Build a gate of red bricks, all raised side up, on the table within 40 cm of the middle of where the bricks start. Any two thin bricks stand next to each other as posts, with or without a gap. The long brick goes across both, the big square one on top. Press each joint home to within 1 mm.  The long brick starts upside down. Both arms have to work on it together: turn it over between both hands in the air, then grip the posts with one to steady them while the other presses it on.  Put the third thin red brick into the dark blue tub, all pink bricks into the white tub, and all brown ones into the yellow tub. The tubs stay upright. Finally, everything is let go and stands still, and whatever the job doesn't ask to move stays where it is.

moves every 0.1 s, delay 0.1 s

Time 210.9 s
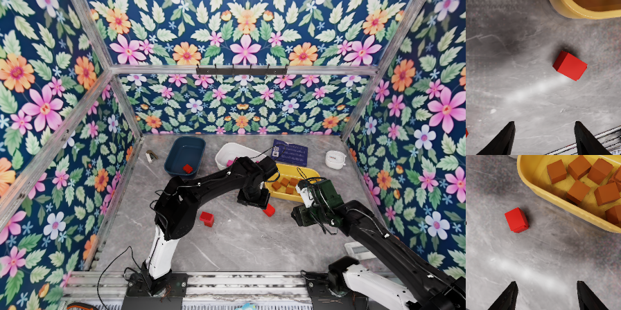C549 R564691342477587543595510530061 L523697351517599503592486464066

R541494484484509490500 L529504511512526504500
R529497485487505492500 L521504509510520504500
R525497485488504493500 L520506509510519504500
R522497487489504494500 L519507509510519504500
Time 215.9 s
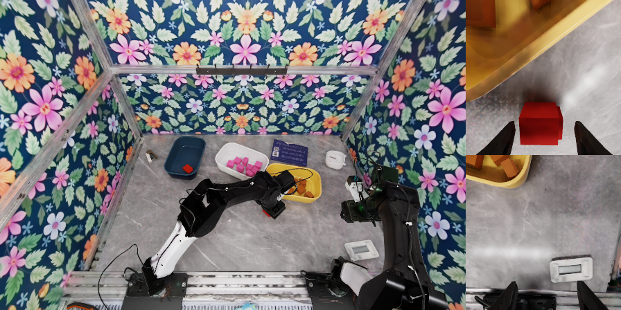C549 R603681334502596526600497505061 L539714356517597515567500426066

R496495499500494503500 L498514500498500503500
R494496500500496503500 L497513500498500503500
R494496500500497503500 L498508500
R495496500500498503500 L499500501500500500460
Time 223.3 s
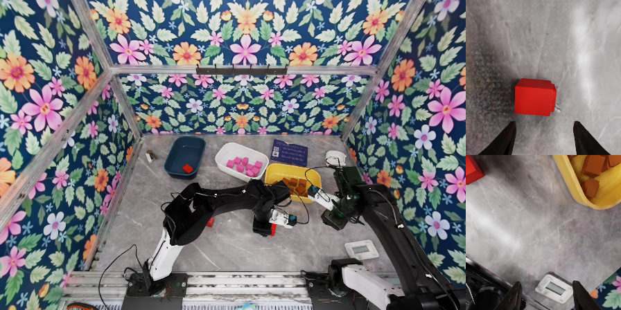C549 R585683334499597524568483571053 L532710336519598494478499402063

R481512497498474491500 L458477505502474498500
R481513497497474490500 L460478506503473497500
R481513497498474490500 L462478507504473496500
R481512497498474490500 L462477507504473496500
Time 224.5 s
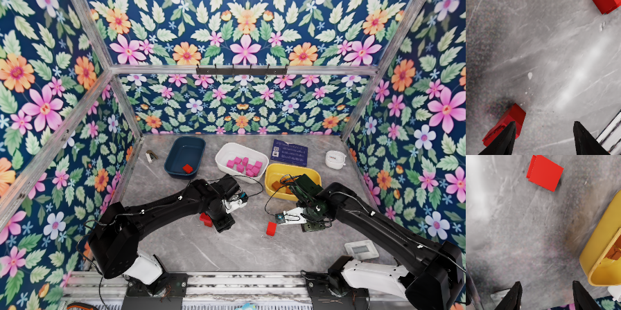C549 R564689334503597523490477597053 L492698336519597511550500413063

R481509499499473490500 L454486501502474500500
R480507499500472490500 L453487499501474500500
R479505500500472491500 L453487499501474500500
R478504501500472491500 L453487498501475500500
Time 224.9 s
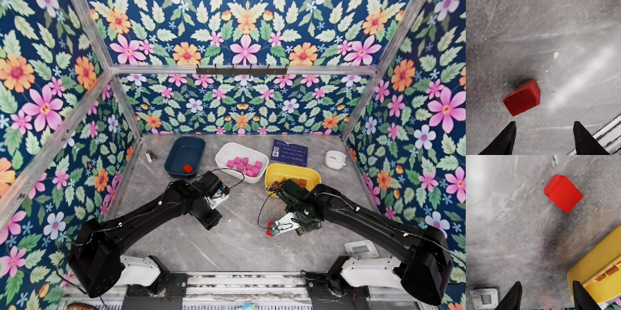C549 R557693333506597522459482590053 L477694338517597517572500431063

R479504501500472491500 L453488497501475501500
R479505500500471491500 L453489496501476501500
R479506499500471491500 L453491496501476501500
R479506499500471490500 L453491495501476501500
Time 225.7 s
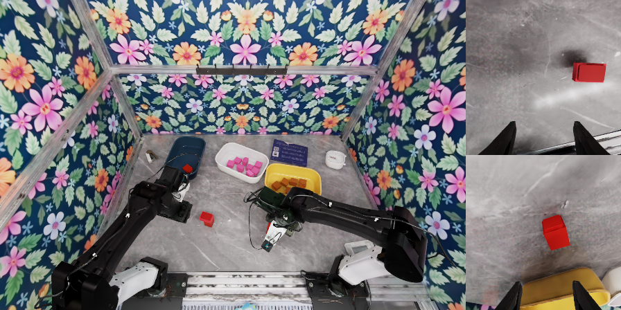C549 R543697334507596526418491556053 L451688338507597524597500474063

R488507499500481493500 L480496495501490500500
R489507499500482493500 L482495496502491500500
R492506499500486494500 L487495496502494500500
R495506499500489495500 L491496496501496501500
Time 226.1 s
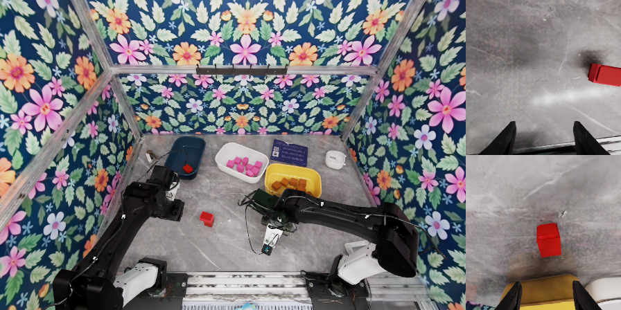C549 R539699334507596527409495542053 L445688338504597524599500485063

R497507498500492496500 L492497496501497501500
R497509498500493496500 L492496496502497501500
R498511497499493495500 L491496497502496501500
R499513497499493495500 L492496497502497500500
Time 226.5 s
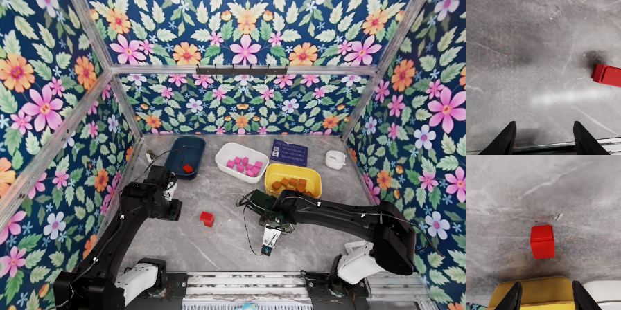C549 R537700335506596528407495537053 L443688338503597524599500488063

R501512496499494495500 L493496497502497500500
R503509495499495495500 L496496497
R506509493498496495500 L498496496
R507509493498497495500 L498496496
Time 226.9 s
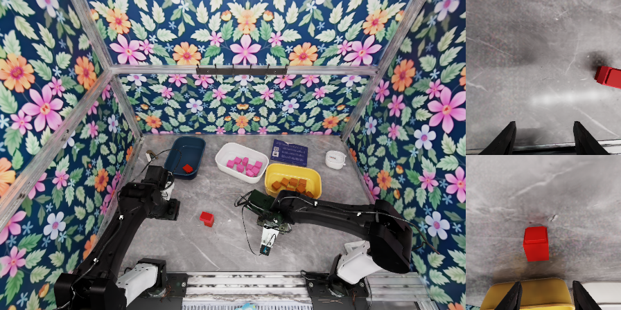C549 R536701336505596529406494534053 L442688338502597524600500491063

R507509492498497494500 L498496496
R507509492498497494500 L499498497
R507507493498498495500 L499500498
R507505495498499496500
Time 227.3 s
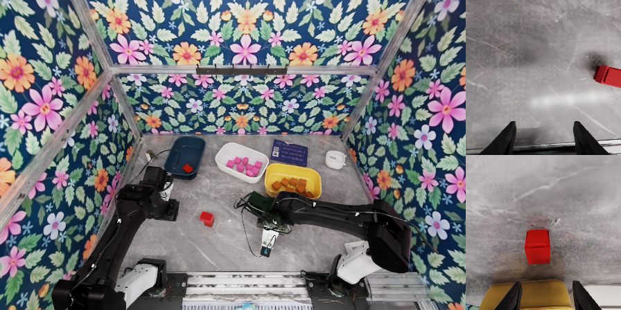C549 R536702335505596529405496532053 L441687338503596527600500491063

R505502497
R503500499
hold
hold
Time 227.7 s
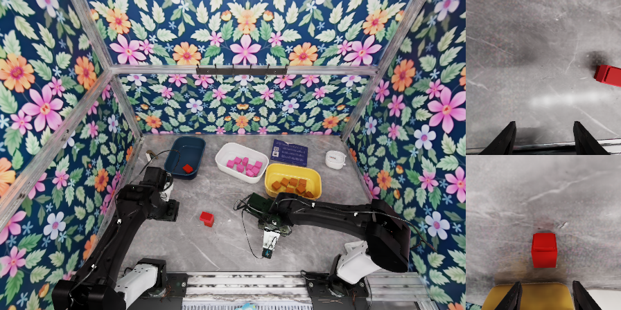C549 R537703334508596528405499531053 L441687337502596526600500491063

hold
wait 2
R499504501
R499509502
R500517503501499501516 L502500502498495499500
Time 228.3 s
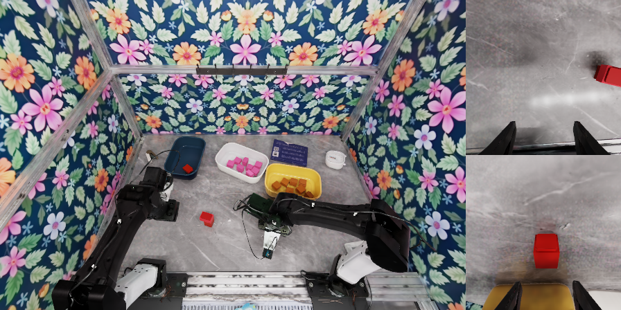C549 R538703334509596527405500531053 L441687337502597526600500491063

R502524504501499501516 L504501504495490497500
R501527505501499502509 L507501506492483495500
R498526508502499503500 L509498509492478494500
R495522509502500503500 L511494511493475493500
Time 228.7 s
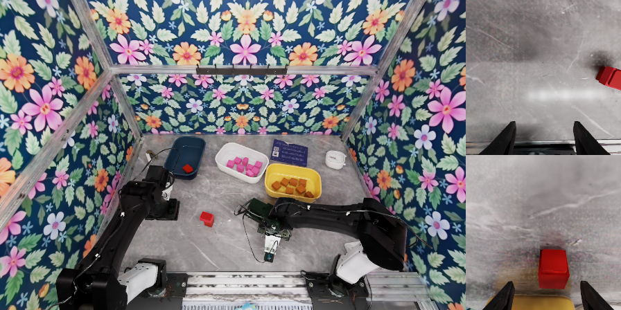C549 R539710333511596526404503529068 L441689337502598520600498498063

R495518510502501504500 L512494511493474492500
R495510508502501504500 L513496510492473492500
R497505506502501503500 L514497509491473491500
R497502505501501503500 L514496508491473491500
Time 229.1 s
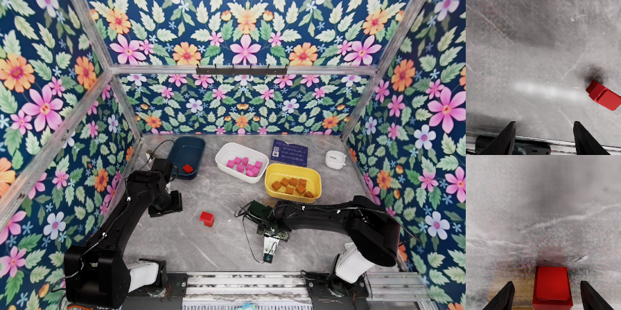C549 R539716334509596527404501529068 L444689341504599512597493525063

R498501504 L514496508490472491500
R499502503 L514496507490472491500
R500502503 L515497507489472492500
R500502502500501501484 L515497506489472492500
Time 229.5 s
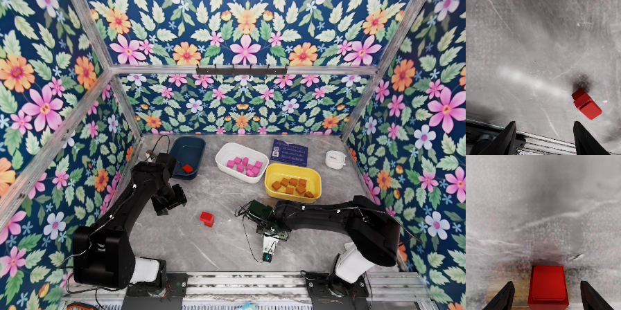C549 R538716335508596528404500529068 L447689344509600504587490549063

R500501500500500500484 L515497507489472492500
R500501499500500500460 L515497506489472491500
R500500499500500500460 L515497506488472491500
R500500499500500500463 L515497506488472491500
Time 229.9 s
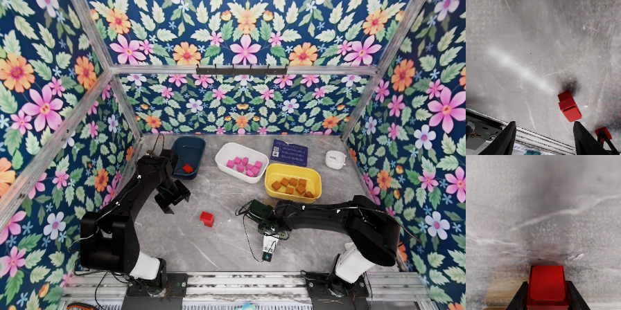C549 R538716336508596528404499529035 L451690347516599498571490570063

R500500499500500500470 L515497506487472491500
R500491499500500500470 L516497505487473492500
R500482499500500500470 L517497505487473492500
R493474500497504505490 L519497502489476493500
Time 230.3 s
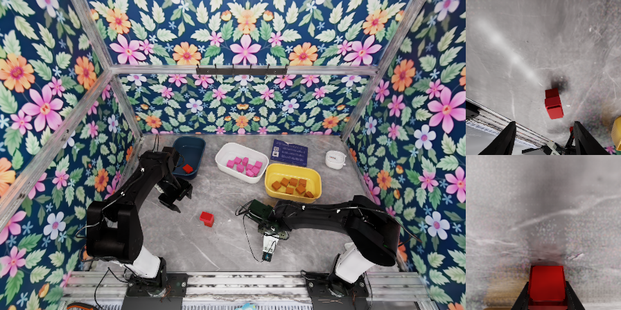C549 R539716336508596528404500529031 L455690349525597493551494586063

R484467502495509512490 L521497500490479494500
R474466504493513518490 L522496498493486495500
R471470503491515521490 L522497497495491497500
R470476500490516521490 L516497498497495498500
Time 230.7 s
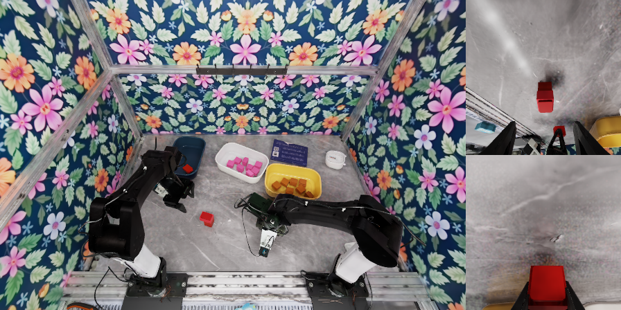C549 R535710337503597524407494536031 L459690349530595491534498594063

R469479499489516522490 L510498499497496498500
R467480499489516523490 L506498499498497499500
R465480501489517524490 L505498499498498499500
R462480502489517525490 L505498499
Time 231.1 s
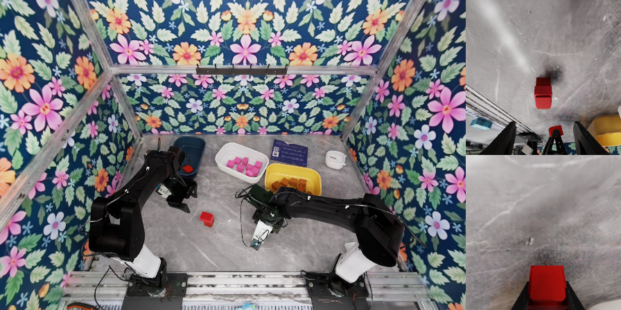C549 R529707337491598515414485549031 L462690349531595491532499595063

R460479504489517526490 L504498499
R458479506489517526490 L504498499
R458478506489517526490 L503498499
R457478507490517526490 L502498499
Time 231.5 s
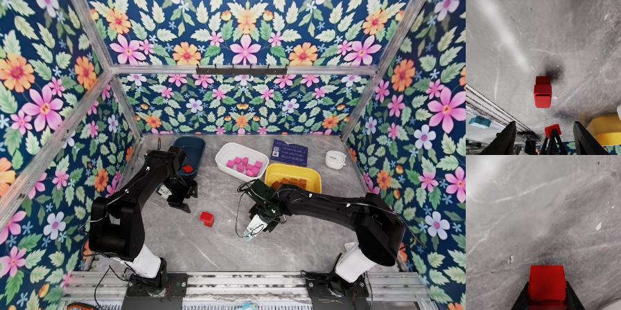C549 R521705337472596507429475566031 L462690349532594490531499595063

R457478507490517526490
R457479507489517526490
R459480506488517526490
R461482506488517526490
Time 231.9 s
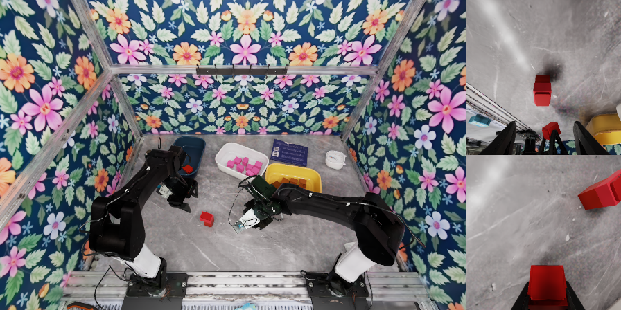C549 R511701338454589506447468579031 L463689349532594490530500595063

R462483505488517526490
R461481506488517526490
R460479507488517527490
R459477507489516527490
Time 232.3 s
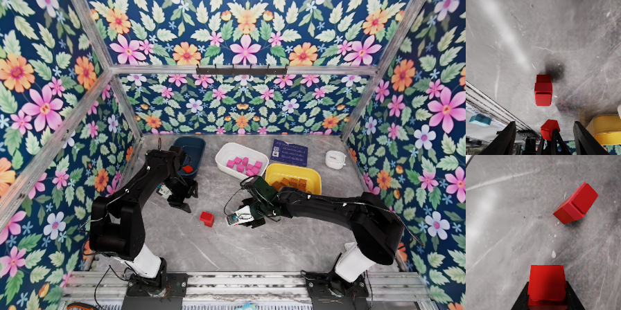C549 R504700339440579506468469590031 L463689349532594489530500595063

R459476507489516527490
R466477505493511522490
R467476503493509521490
R469476503494509521490
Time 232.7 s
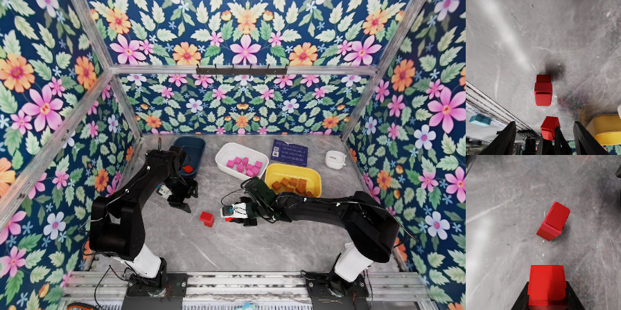C549 R497699341428569510489474596031 L463689349532594489530500595063

R470478502494508520490
R476480500496506516490
R478480501497505515490
R479479502498505514490
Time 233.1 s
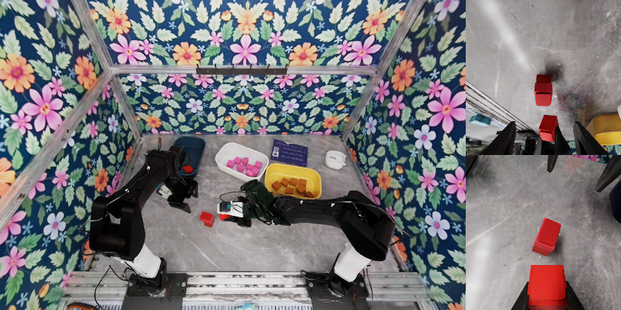C549 R492697342422561513500479598031 L463689349532594489530500595063

R479481503498505514490
R480482503498505514490
R481483503498506514490
R482482503499505512490
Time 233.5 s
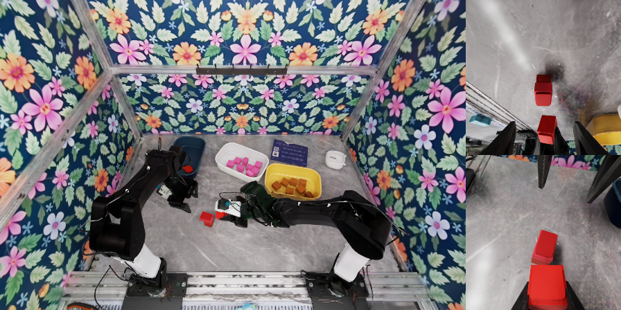C549 R488696342418555515506483598031 L463689349532594489530500595063

R484482503500504510490
R487482503501502509490
R489483503502502508490
R490484503502501507490
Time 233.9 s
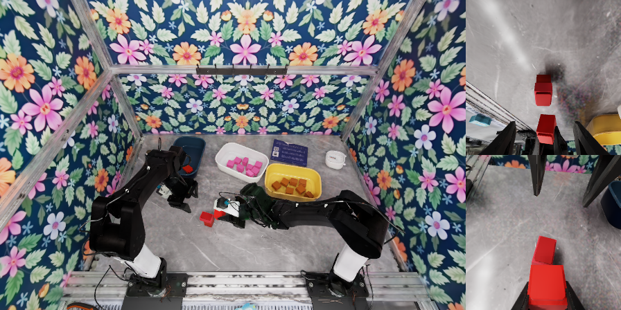C549 R487696342417553516510486598031 L463689349532594489530500595063

R491485502503501506490
R491486501502500506490
R492487501502500505490
R494490501502500504490
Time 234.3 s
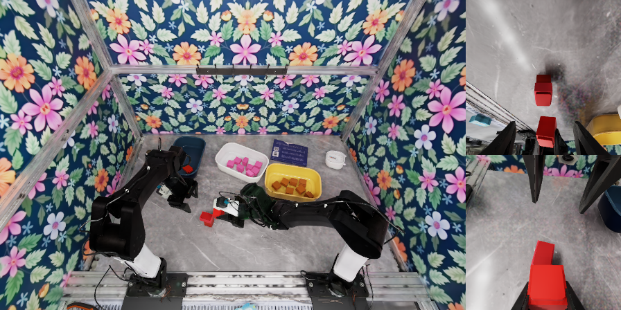C549 R486694343415550517511485598031 L463689349532594489530500595063

R496493501501500503490
R497495501
R499497501
hold
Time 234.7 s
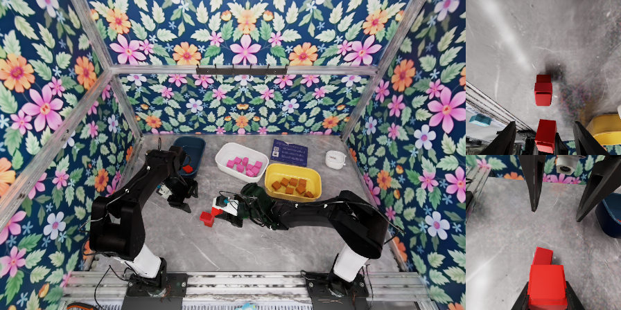C549 R484692343414547518512484598031 L463689349532594489530500595063

hold
R491498502497504506490
R483495503494509511490
R477496504492512515490
R478495505492513517490
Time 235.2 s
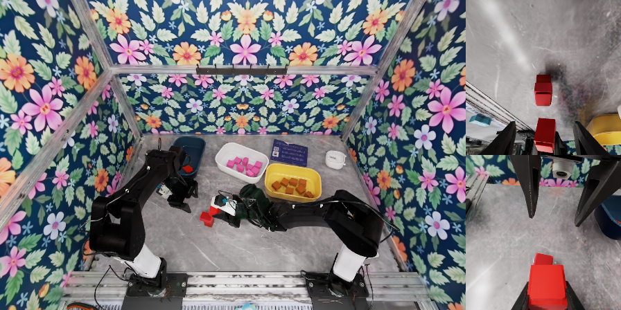C549 R481692343412543520516488598031 L463689349532594489530500595063

R485494507494512514490
R492497507496510511490
R496500506497508508490
R498506504497506506490
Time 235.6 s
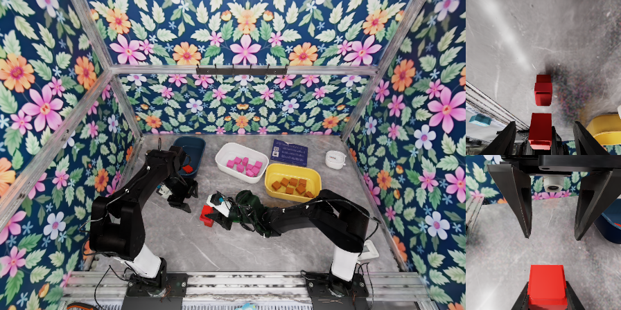C549 R475692343409533526526497597031 L463689349532594489530500595063

R500510502498504504490
R502511501498503502490
R503511501
R503511500
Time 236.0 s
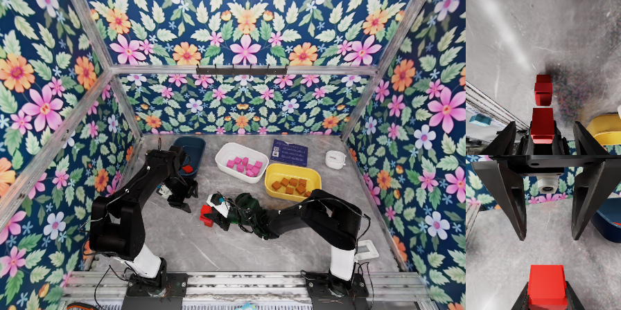C549 R474693344409530528529500596031 L463689349532594489530500595063

R503510500
R504509499
R504507499
R504506499
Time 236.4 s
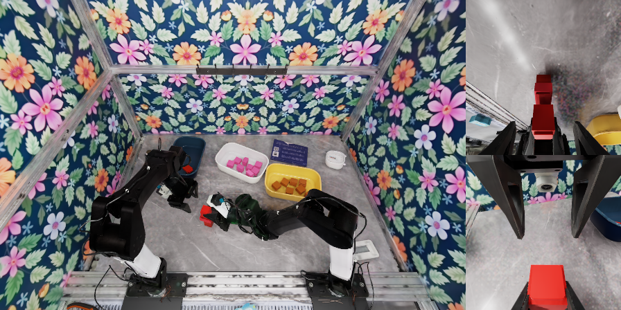C549 R474694344409529528530501595031 L463689349532594489530500595063

R504507499
R504507499
R503507499
R502504500
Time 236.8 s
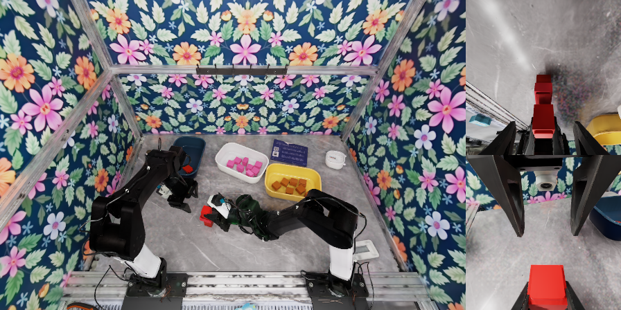C549 R474695344409529529530501595031 L463689349532594489530500595063

R501502500
hold
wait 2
R501506499501500501490
R503511498502500502490
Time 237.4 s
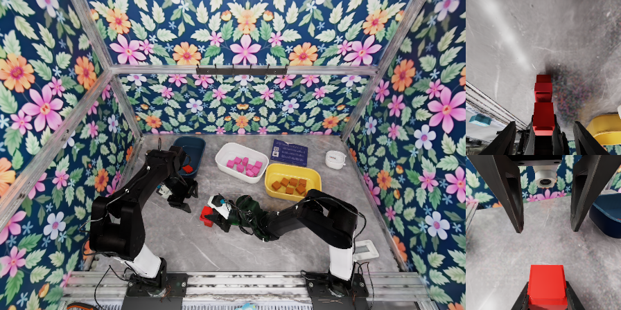C549 R475696344409530529531501595031 L463689349532594489530500595063

R503511498
R501505499
R500502500
R500502500
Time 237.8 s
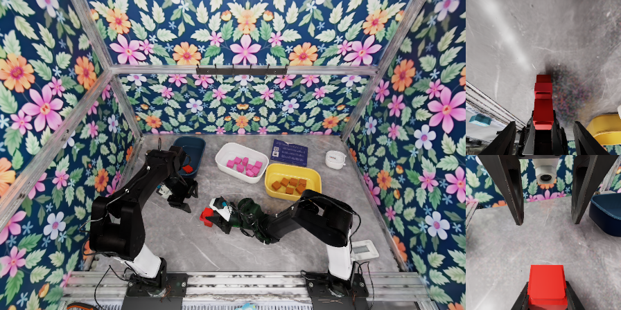C549 R476698344408527530531500595031 L463689349532594489530500595063

R500502500
R500502499
R500502500500500499536
R500502499500500499536
R500502499500500500530
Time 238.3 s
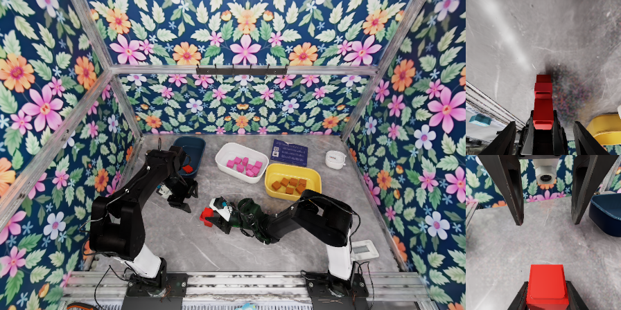C549 R475698344408527530531500595050 L463689349532594489530500595063

hold
hold
hold
R507496499
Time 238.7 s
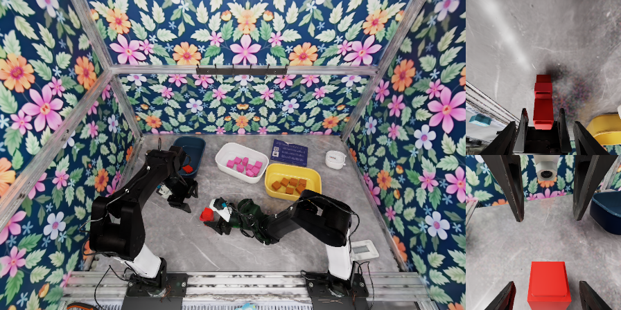C549 R476699344409528530531500595066 L463689349532594489530500595063

R514494496
R521491494 L507505498
R524481494 L514510495
R521471497503500505500 L521516492
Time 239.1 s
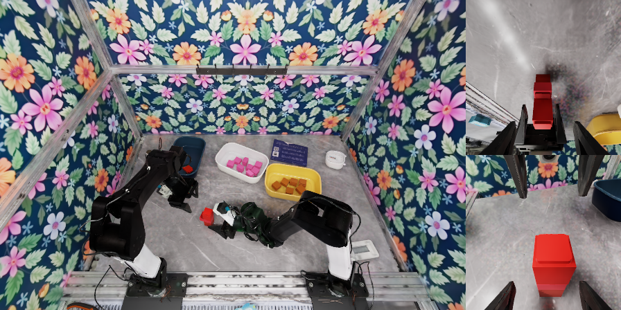C549 R480704341410532529531501595066 L463689349532594490531500595063

R516470499503500505500 L521519489
R512475502503500505500 L517516491
R509481502502500504500 L513512494500497499500
R508485501502499503500 L511509496501497499500
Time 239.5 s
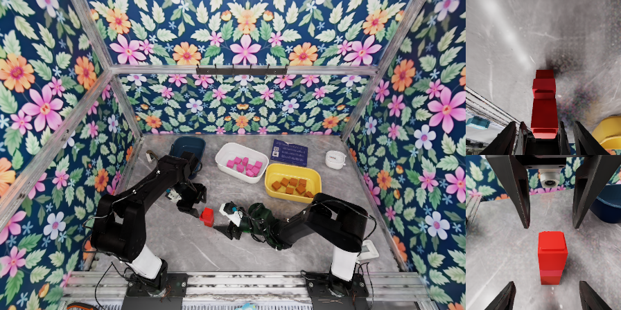C549 R485699339410530530532501595066 L470694346532594488534501594063

R506484501502499503500 L509508495
R505482502502499504500 L509507495
R504482502502499504500 L506505495
R503484502502499503500 L505504495
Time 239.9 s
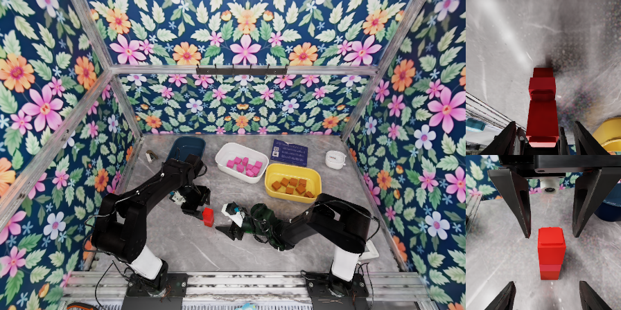C549 R487699339410531530532500595066 L474697345532594489533500594063

R502485502502499503500 L505505494
R502485502502499503500 L505505493
R502486502501499503500 L504504494
R502486502501499503500 L502502495
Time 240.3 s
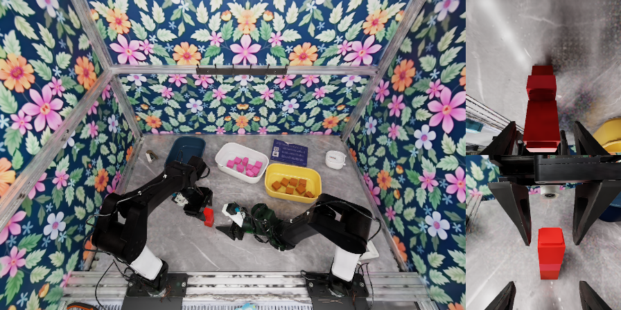C549 R487699339410530530532500595066 L476698345532594489533500595063

R501488502 L500502496
R500494501 L499502496
L498501495
L498501495
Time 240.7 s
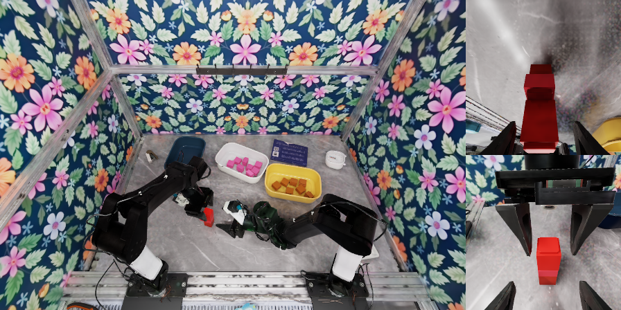C549 R488695339409527530531500595066 L477698345533594490532499595063

L498501495
L498501495499499500481
L499499497500499500481
L500499499500500500490
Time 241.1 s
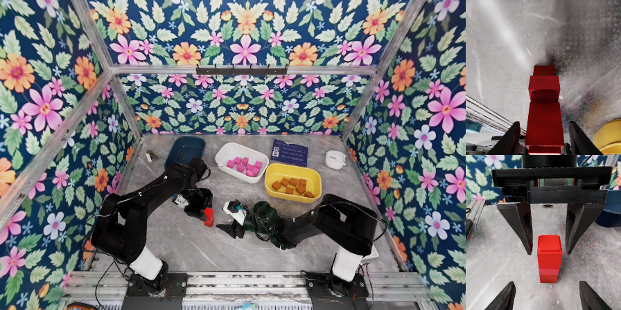C549 R488696339409528529531500595066 L476699344532594489531500595050

hold
hold
hold
L500500500500500500460
